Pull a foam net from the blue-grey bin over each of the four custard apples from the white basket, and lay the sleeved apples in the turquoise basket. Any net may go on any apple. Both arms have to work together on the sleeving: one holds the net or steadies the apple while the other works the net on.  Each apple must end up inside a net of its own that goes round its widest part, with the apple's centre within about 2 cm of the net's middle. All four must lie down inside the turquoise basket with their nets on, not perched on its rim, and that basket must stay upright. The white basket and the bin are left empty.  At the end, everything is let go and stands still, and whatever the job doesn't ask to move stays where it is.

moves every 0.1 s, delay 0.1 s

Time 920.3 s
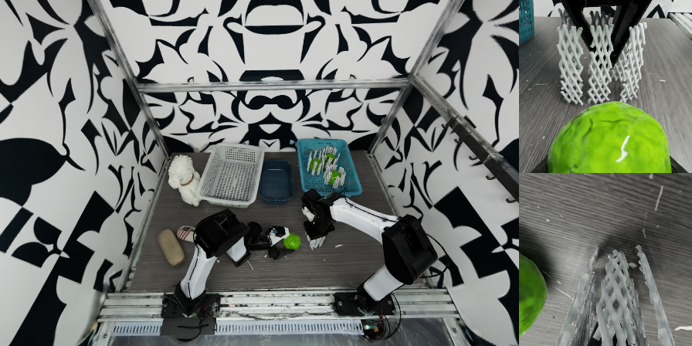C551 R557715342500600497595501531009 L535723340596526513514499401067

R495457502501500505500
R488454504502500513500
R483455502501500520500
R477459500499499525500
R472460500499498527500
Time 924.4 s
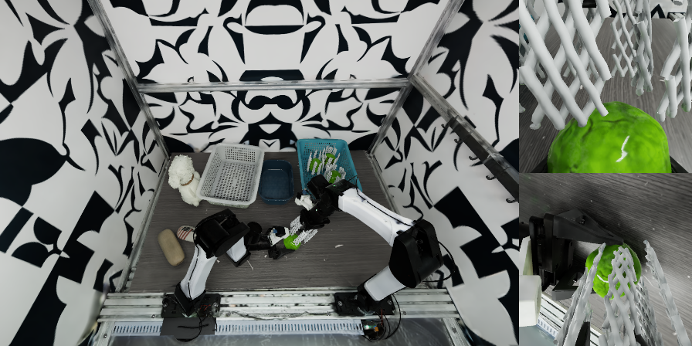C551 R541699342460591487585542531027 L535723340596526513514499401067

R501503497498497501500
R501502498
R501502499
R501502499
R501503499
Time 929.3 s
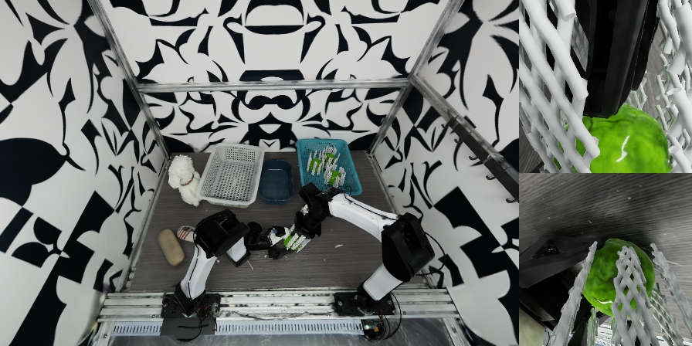C551 R536708340460590484588534468032 L535723340596526513514499401067

R500500503
R500500503
R500500502
R500499502
hold
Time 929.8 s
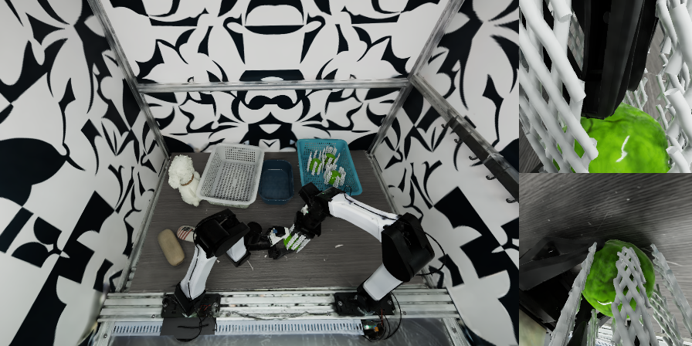C551 R536708340460590484588534467032 L535723340596526513514499401067

hold
hold
R500500501500499500475
R500500502500499500475
R500500501500500501486
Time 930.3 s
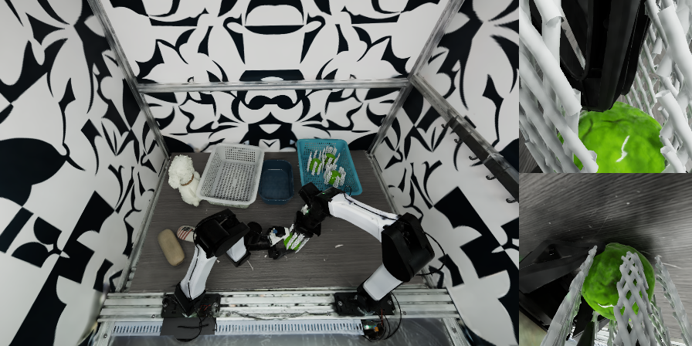C551 R536709341460591486588534467006 L535723340596526513513499401067

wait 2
R501500498
R502500498
R502500498
R502500498
R502500498
R501500498
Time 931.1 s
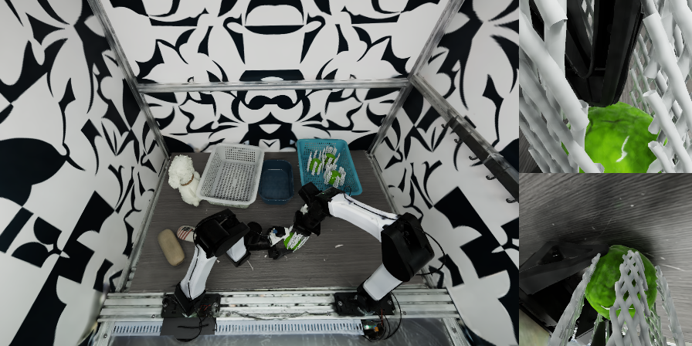C551 R536709341459590486588535467005 L535723340596526513513499401067

hold
R501499499
R502497500
R502494500
R502491499
R503488500
R503485501
R502483503
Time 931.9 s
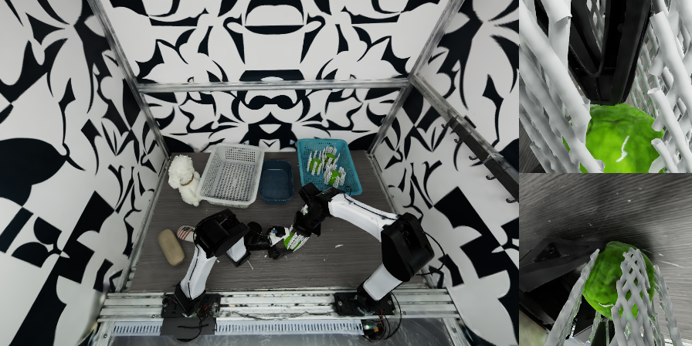C551 R537708339460590483588533467005 L535723340596526513514499401067

R501481505
R500482506503499501500
R498484507504499502500
R497485507504499502500
R497486508504500502500
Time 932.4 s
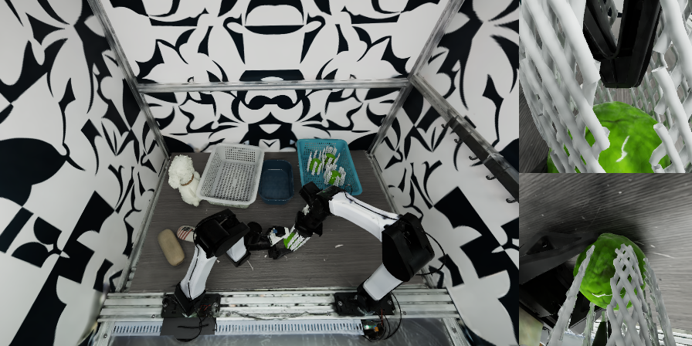C551 R537707339461590481589531467004 L535723340596526513514499401067

R497486508504500502500
R497487509505500502500
R498489508504500502500
R499493505503500501500
R500496503
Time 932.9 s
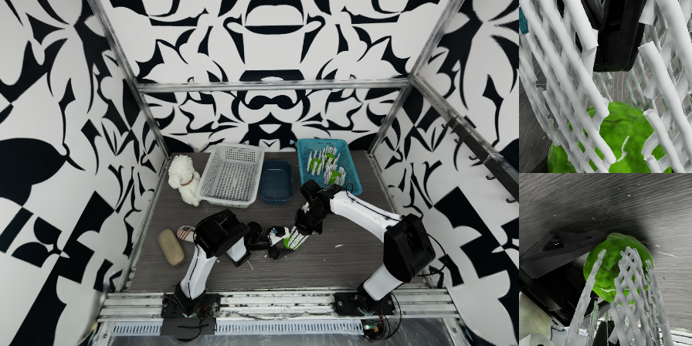C551 R537704341460590484588534468004 L535723340596526513514499401067

hold
hold
hold
hold
R500501500501497501524
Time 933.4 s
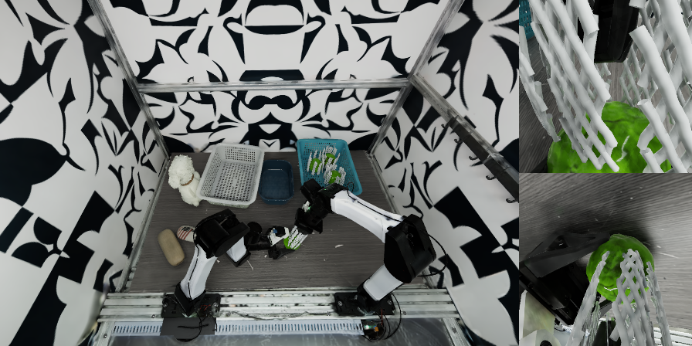C551 R537704341460590485588534468004 L535723340596526513514499401067

R501502500503495501524
R501503500503492502514
R501505499503491502500
R501505498502493501500
R501505497501496501500
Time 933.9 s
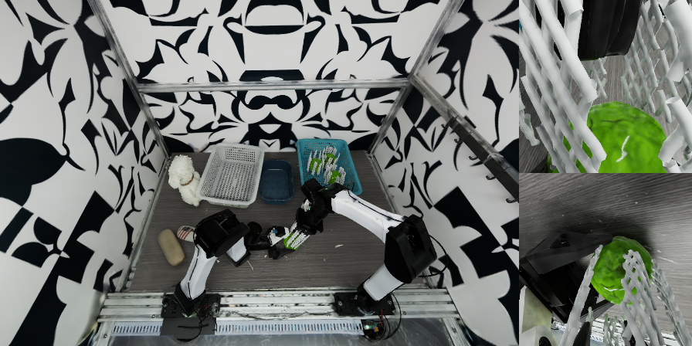C551 R537703341460590485590536477027 L535723340596526513514499401067

R501505497
R501505497
R501505497
R501505497
R501505497
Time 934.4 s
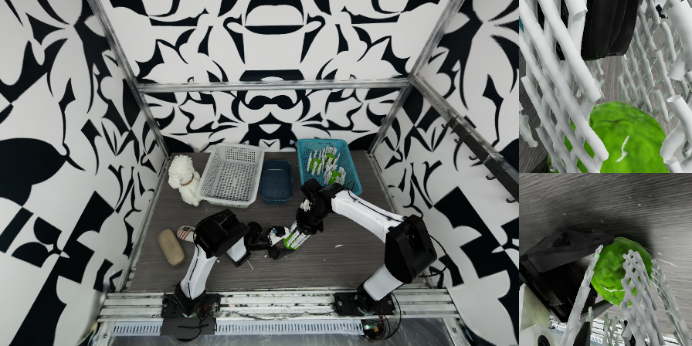C551 R537704341460590486590537478027 L535723340596526513514499401067

R500504497
R500501498
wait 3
R498501499498503499500
R497503499497506498500
R496505499496509497500
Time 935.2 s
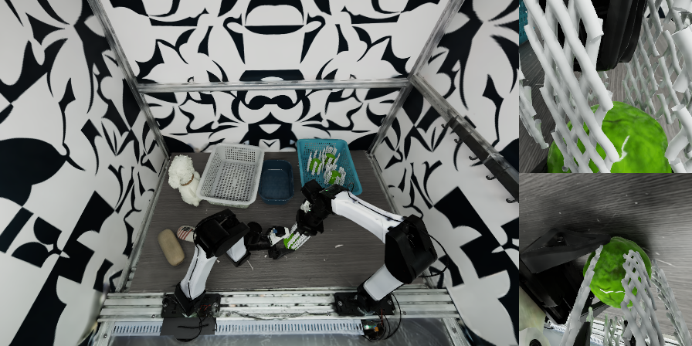C551 R537705341460590485590536477027 L535723340596526513514499401067

R496507499495510497500
R496508499495511496500
R495510498494511495500
R494510498494511495500
R495512498494511494500
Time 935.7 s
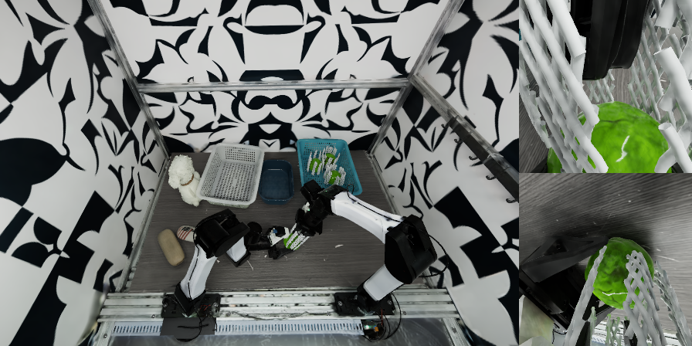C551 R536705341459590486587533463027 L535723340596526513514499401067

R496512499495509495500
R498512499496506495500
R499511499497503495500
R500511498497502495500
R500511498498501495500
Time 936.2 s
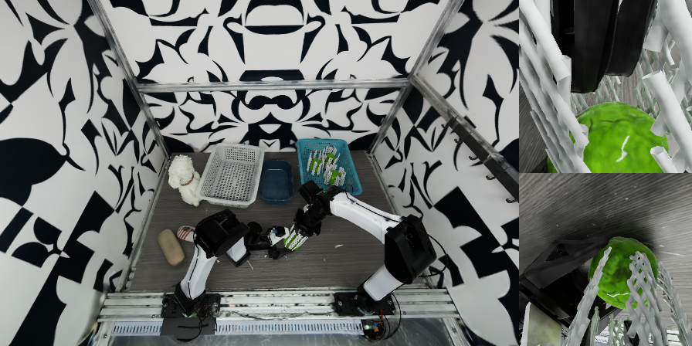C551 R535705341459591487585532458027 L535723340596526513514499401067

R500511498498501496500
R500509498498501496500
R501506499498501497500
R501504499
hold
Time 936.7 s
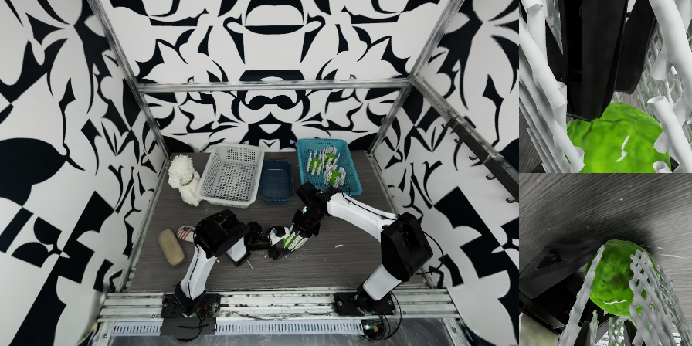C551 R535708340463592485585528456027 L535723340596526513514499401067

hold
hold
hold
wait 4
L500500500500500500521
L500500500500500500521
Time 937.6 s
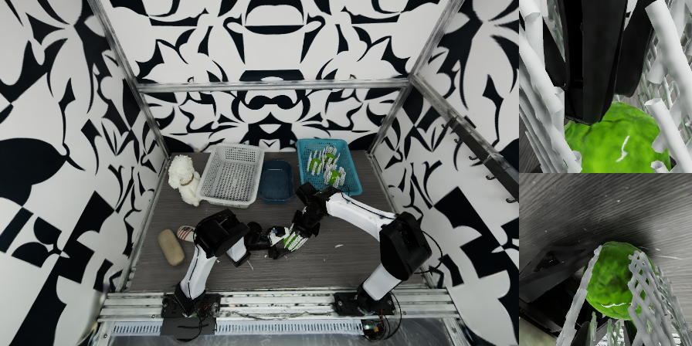C551 R535708340463592485585528456027 L535723340596526513514499401079

L500500500500500500515
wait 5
L494499500
L488497499
L478495497500500502500
L471490497501499503500
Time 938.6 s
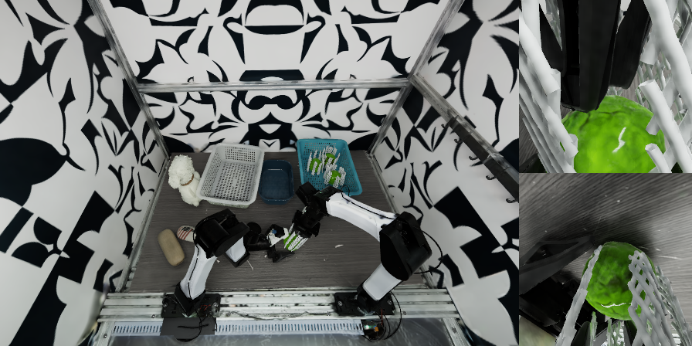C551 R535708340463592485586527456027 L531724339595528513514497401087

R500499501502499497500 L467484497502500504500
R500500501503499494500 L466485495502501505500
R500501501503499495500 L474492495501502505500
R501501501502500495500 L477498493499502506500
R502502501501501495500 L479502492498502506500
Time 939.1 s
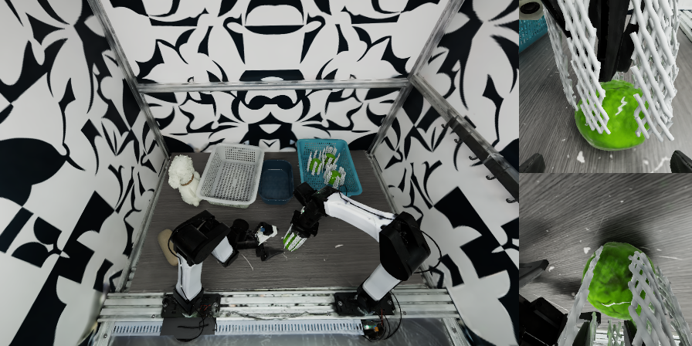C551 R535708340467594487588525459027 L520718339594531515516500401087

R501502500501501494500 L478501492498502506500
R501502500501501495500 L481499493499502505500
R502502500501501496500 L486501493499502504500
R501503500501501495500 L491503493499502503500
R500503500502501493500 L494504494
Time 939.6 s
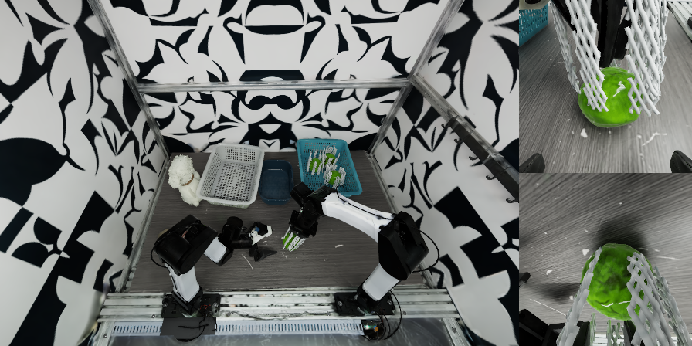C551 R534708341471595489589522459027 L515717338593534514515499401087

R500503500502500491500 L496502496
R501504500502500490500 L496500497
R502504500502501490500 L497500498
R503505500502501489500 L497499499
R503505499503501489500
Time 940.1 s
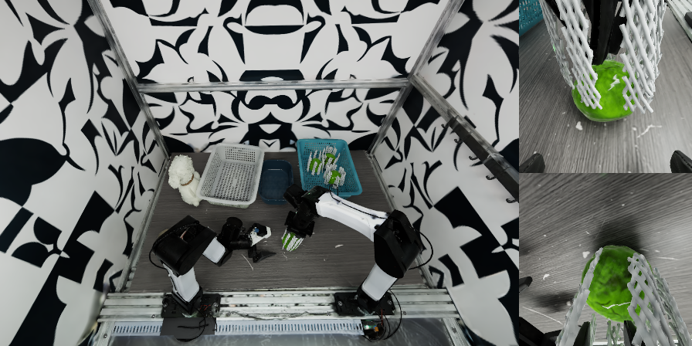C551 R532708340481598491591515461027 L514718337593536513514499401087

R503505500503501489500
R504505500503501489500
R504505500502501489500
R503505500502501489500
R502505499502501490500
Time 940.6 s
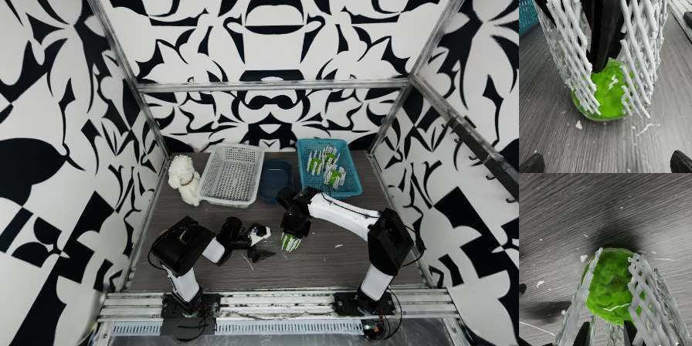C551 R531709340493600495593505463027 L514717337593536513514499401087

R503504499501501492500
R505504499501501494500
R507504500500502496500
R506503500500502497500
R506503500500501497500
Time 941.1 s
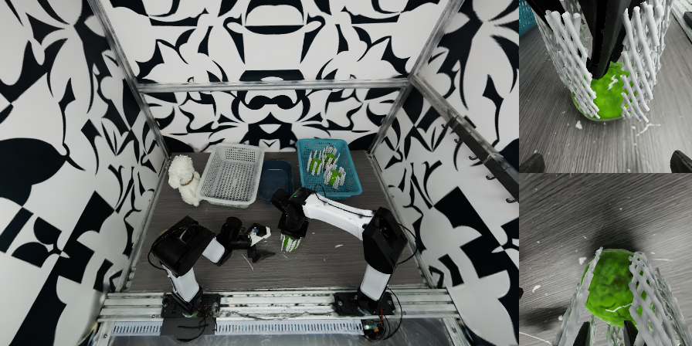C551 R530709340496600496593502463027 L514717337593536513514499401087

R505503500
R505503499
R504502499
R503502499
R502502499
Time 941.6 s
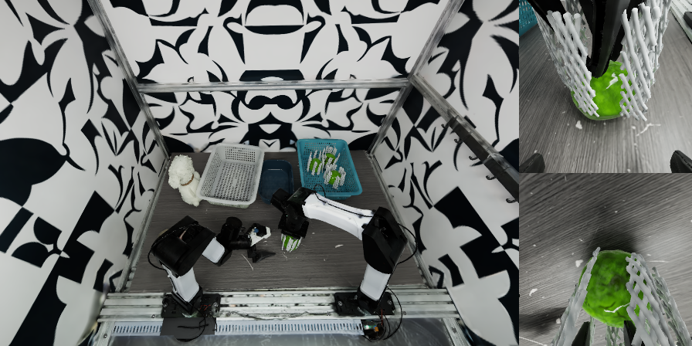C551 R531709340498600497593500462027 L514717337593536513514499401087

R502502499
R502502499
R502502499
R502502499
R501502499
R501501499
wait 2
R500501499500500500479
R500501499500500500479
R500500500500500500489
hold
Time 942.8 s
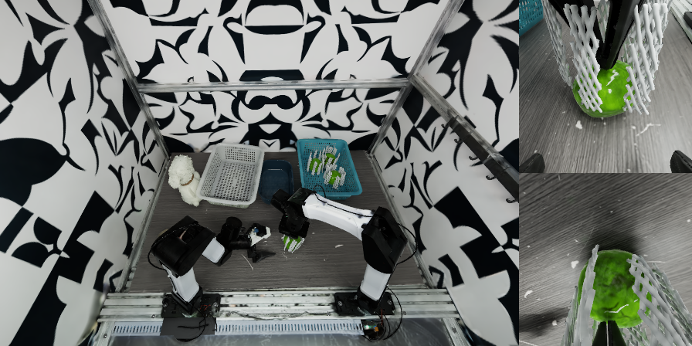C551 R532710340499600496593499462003 L514717337593536513514499401087

hold
hold
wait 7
R499499501500500501523 L501500500500500500460
R499499501500500501523 L501500500500500500460
R499499501500500501513 L501500500500500500465
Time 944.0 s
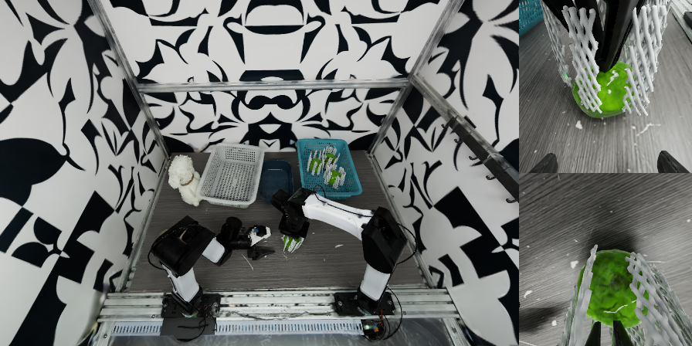C551 R532710340499600496593499462024 L514717337593536513514499401048

L500500500500500500485
L500500500500500500492
hold
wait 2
R500499500500494502500
R501499500500489504500
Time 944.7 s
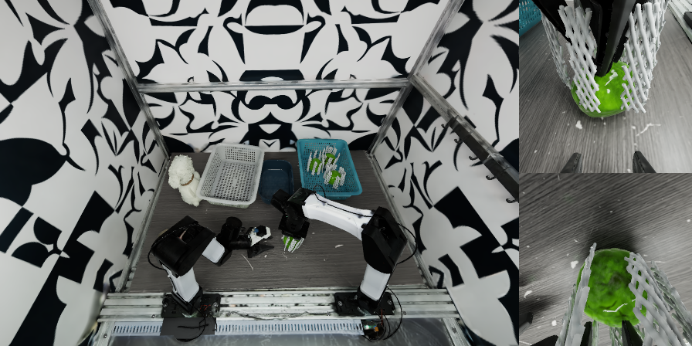C551 R532710340499600496593500464024 L514717337593536513514499401034

R501499499500484505500
R503500499501481506500
R504499498501479507500 L504497502500502498500
R504497498502479508500 L507493503500505496500
R502495500502478509500 L510489505501507494500
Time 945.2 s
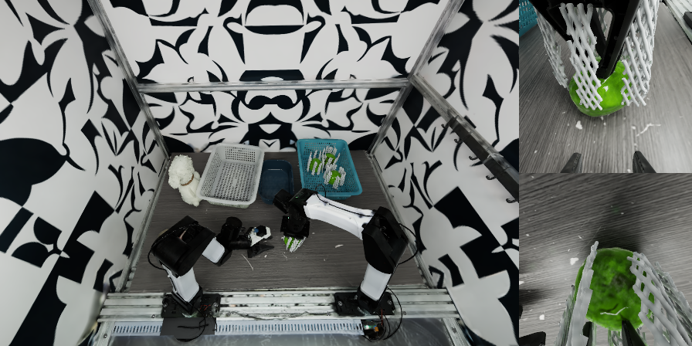C551 R533711340495600494599504485024 L515716337593534511512500401034

R502496500503478509500 L512488507500508493500
R502497499503478508500 L511489507500509493500
R502497498503480508500 L510490505499509494500
R501497499502483507500 L508492503499508495500
R500497500502485507500 L507493502499507495500
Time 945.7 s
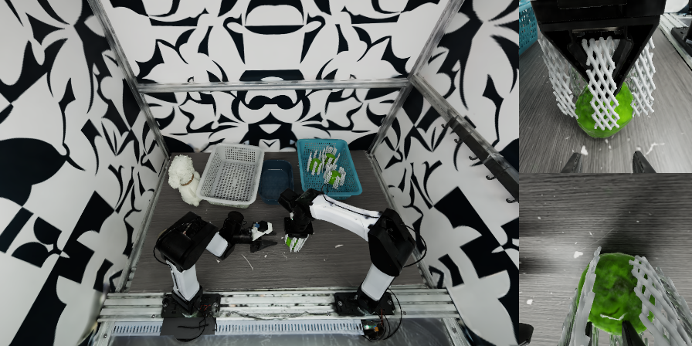C551 R534711340490599494599510505024 L518712339596527504504501400034

R500497499502486506500 L507495502499506496500
R501497498503486506500 L507495503499506496500
R501497498502489506500 L506495503499505496500
R501497499503487507500 L504497503499504497500
R501498500503484508500 L502500502498502499500
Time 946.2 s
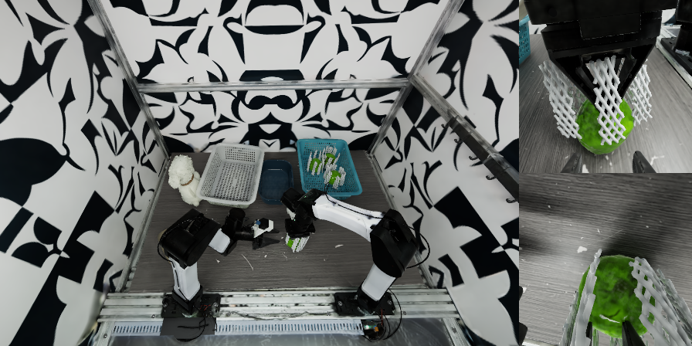C551 R535711340488599493597513519024 L520710340597523498498501400034

R501498499503487507500 L502501502
R500497499502491505500 L502501502
R498497498502494504500 L502501502
R498497498502496504500 L501502502
R498497498501497504500 L500503500
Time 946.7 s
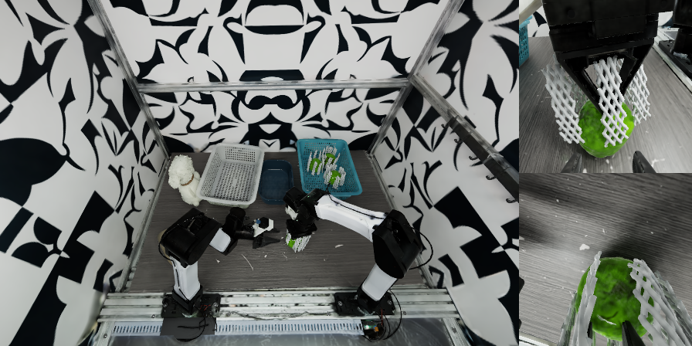C551 R535711340485599493594516529024 L521710340598522497497500400034

R498497498501498504500 L500502500
R498498498501499503500
R499498499
hold
hold
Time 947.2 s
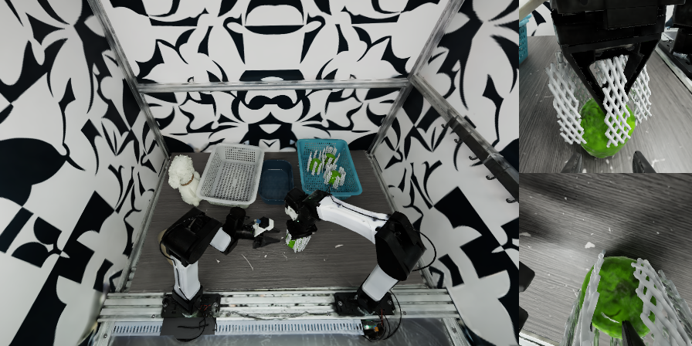C551 R535711340482598494593519531024 L521710340597522497497499400034

hold
hold
hold
L503500498500497500500
L506500496500493499500
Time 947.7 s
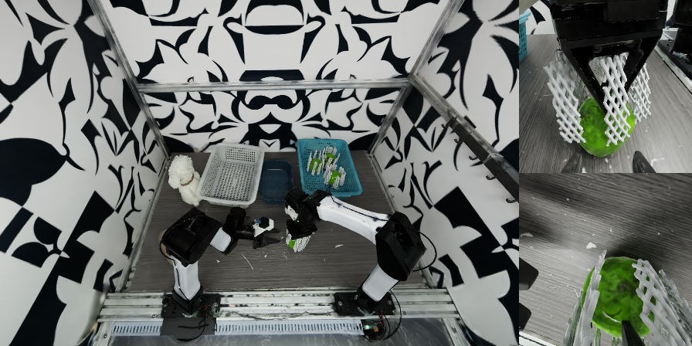C551 R535711340482598494593519531024 L521710340597522497497498400034

L509499495501489499500
L510500493501487500500
L511499495501485500500
L510497498502484499500
L509495501503485499500
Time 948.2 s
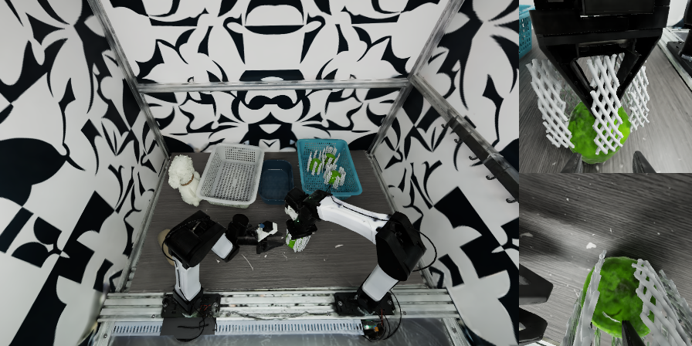C551 R535711340482598494593519531024 L525712337597524508509497400034

L509494504503486498500
L506494505503489498500
L505496505503492498500
L505498504502494499500
L504500503502496499500
